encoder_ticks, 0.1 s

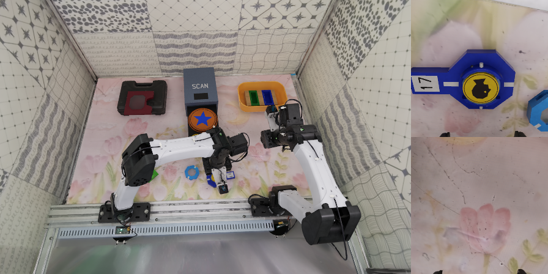R joints 4 55 53 -60 -4 -8, 230 -281 178, 46 10 -88, 20 -98 0, 51. L joints -71 118 99 -71 -1 100, 132 -67 96, 0 -1 -100, -17 99 -1, 49. Camera -187 -10 941, 49 -2 -87, -4 -100 0
2091,2674,2652,1370,2004,1961,51,1241,3390,3175,1242,2035,3181,49

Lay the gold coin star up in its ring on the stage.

2091,2674,2652,1370,2004,1961,51,1238,3400,3108,1299,2034,3178,49
